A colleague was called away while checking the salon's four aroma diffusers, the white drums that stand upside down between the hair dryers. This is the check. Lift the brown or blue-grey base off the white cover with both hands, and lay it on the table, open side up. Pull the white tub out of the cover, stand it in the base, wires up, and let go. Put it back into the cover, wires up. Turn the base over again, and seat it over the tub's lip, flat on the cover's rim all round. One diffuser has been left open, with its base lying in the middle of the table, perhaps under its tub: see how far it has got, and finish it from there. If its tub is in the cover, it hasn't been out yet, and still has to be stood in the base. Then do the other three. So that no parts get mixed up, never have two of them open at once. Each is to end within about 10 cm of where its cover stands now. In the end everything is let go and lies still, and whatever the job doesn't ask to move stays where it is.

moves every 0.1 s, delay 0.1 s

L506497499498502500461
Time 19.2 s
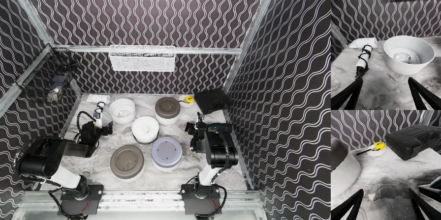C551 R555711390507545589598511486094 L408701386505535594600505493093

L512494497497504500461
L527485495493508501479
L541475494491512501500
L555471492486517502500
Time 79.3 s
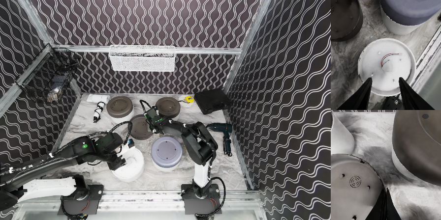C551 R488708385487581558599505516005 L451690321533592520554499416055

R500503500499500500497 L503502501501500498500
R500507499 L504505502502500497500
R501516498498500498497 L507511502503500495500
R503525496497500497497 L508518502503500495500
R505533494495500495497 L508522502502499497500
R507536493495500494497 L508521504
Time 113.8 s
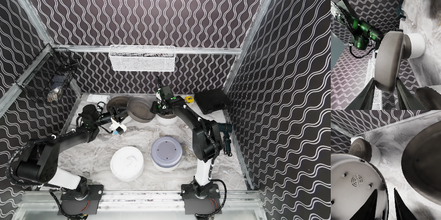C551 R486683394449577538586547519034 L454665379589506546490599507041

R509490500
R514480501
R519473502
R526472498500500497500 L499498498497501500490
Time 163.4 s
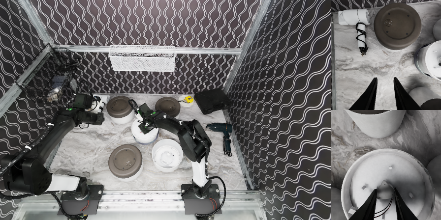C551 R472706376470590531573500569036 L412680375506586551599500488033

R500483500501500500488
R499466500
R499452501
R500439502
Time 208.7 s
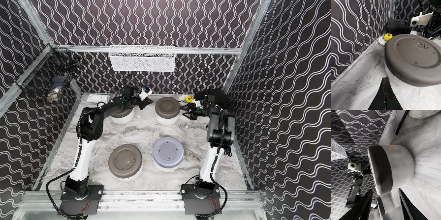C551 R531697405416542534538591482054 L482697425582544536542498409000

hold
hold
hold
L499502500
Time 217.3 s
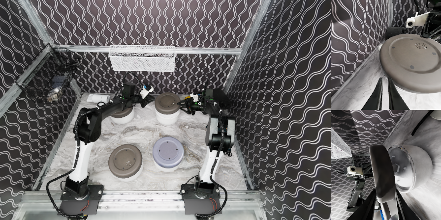C551 R526685406417543536540590485039 L484687424583539540543503410022

R498498499505498497490 L476484475480487500500
R494492497513494494490 L464469467475481501500
R491486494521491491490 L456456466473476500500
R486477491533487487490 L446454463470470501500
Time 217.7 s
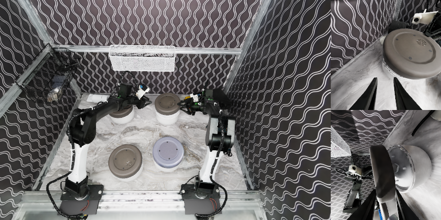C551 R526686406417543536542590489039 L477685418576550542554488417033

R484468490543484484490 L439463460466466501500
R481462490553481480490 L437474456462464502500
R481462491560480477490 L437482453460463503500
R479465490566479474490 L440485454462463504500
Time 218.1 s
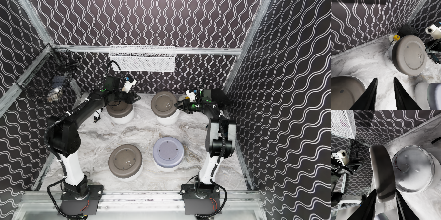C551 R520678401416540536551581529039 L460669408561562549576469443033

R479468490570478473490 L443480455466463504500
R478471491575479471490 L453481457471467503500
R478472491578479471490 L461484459475470503500
R477475491580481471490 L477493466481477503500
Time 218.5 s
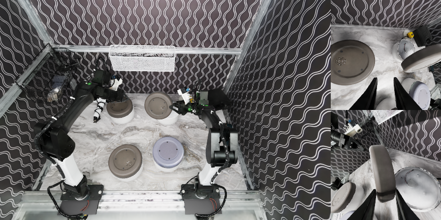C551 R512671394414534539549533580039 L444663399543578545590461482033

R478476492582482471490 L489500472486483503500
R479479493581484473490 L502505480491489502500
R479481494581486474490 L512505485495493501500
R481484496578489477490 L518506489498496500500
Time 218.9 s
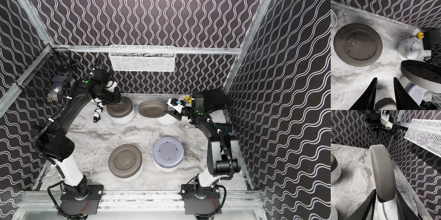C551 R503668387411525539527459587039 L441664394534585540593462502033

R481486496575492479490 L519510491499497500500
R484486498569495482490 L517511494
R486485499565497485490 L517509497501497499500
R489484501557499488490 L516506499502497499500
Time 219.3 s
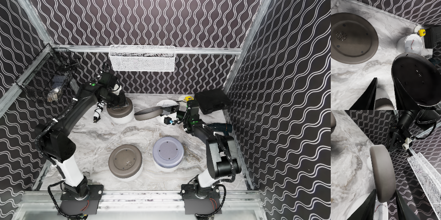C551 R496669382409516538504412547039 L447667391533587538593463504033

R492486503549501491490 L515506499502497499500
R495489506536503494490 L512505499
R498492508525504496490 L509504499
R500495510515505498490 L505503499
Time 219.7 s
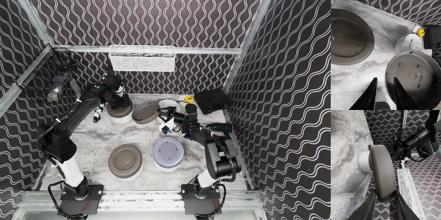C551 R493667379407507537494400506039 L451669391533586539593463504033

R501497511509506499490 L502503499
R501500510505506499490 L502504498
R501501510504506500490 L502504497
R502501510503506500490 L502504497
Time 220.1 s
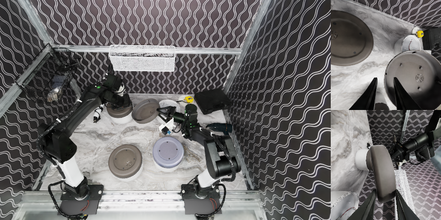C551 R492666379407505537493400497039 L452669392533585540592462505033

R502501509502506500490 L501503497
R502500507501505500490 L501500498
R501499504501503500490 L500498499
R501499502 L500496499
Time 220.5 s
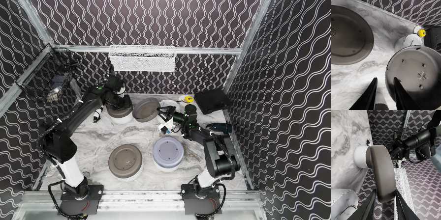C551 R493666381409505541493400495039 L452671391532586540593463506033

L500496499
L500496499
L500497499
L500497499
L500497499
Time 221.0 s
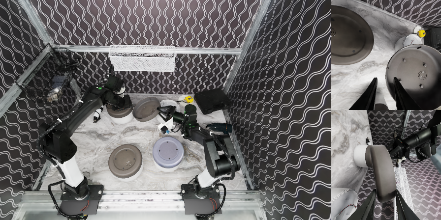C551 R493666382409505542493400495039 L452670391532586540593463506033

hold
hold
hold
hold
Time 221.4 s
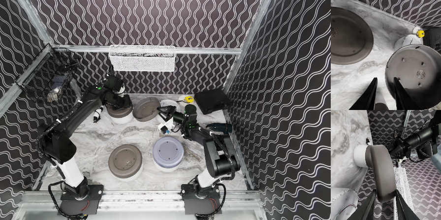C551 R493666382409505542493400495039 L452670391532586540592462506033

L501504500
L502507500
L504513499499500501500
L506516499
L508518499499500501500
L508519500
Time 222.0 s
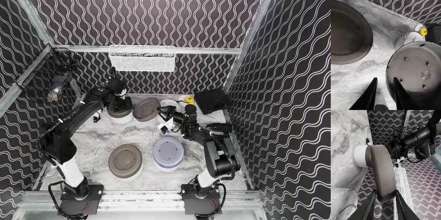C551 R493666382409505542493400495039 L453674390532587539593464506033

L507515502
L505513503
L503508504
L501504504
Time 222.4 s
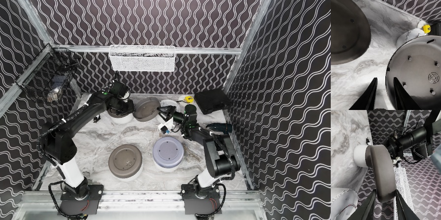C551 R493666382409505542493400495039 L455679389531587538593464506033

L501503503500499500466
L500503502500500501466
L500503502499500501487
L501503501
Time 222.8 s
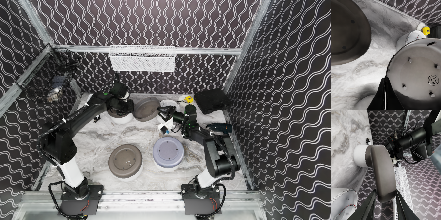C551 R493666382409505542493400495039 L455679390531587539593463508002

L501503501
L501503501
L501503501
L501503501
L501503500
L500503499
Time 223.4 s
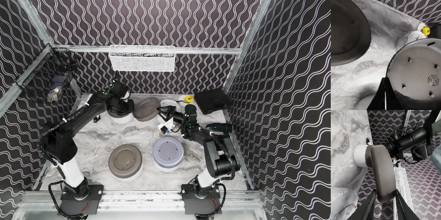C551 R493666382409505542492400495039 L456678390531587539593463507002

R499500500499500500519 L500503499
R499500500499500500519 L500503499
R501499499500500500514 L500502499
R503498499
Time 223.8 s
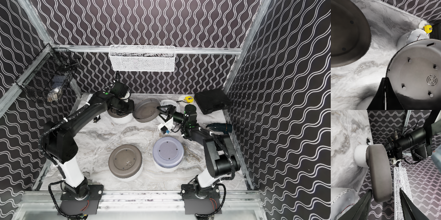C551 R493667382409506542492400496057 L455680390530587538594466505002

R510493495
R517490490
R525486486500500501500 L500498499
R529485483499500501500 L500499499500498500499
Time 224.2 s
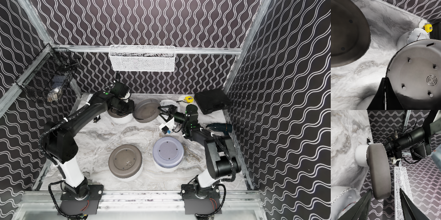C551 R497664381410504543493400495057 L455680389530588537594466505002

R524495488489502503500 L498500495502497504499
R519508494478505504500 L497501491503497509499
R512522505463510508500 L494504485504497514499
R509528513454515511500 L490505480505497518499
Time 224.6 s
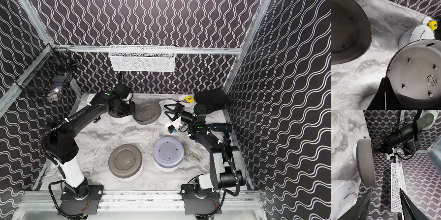C551 R503660379411504546496400502057 L456681387525589537596472504002

R508532523445523514500 L486508479507496520499
R508531530440528515500 L484507481510496519499
R508534534436534516500 L485511488512496514499
R509541536433538517500 L487515495513495509499
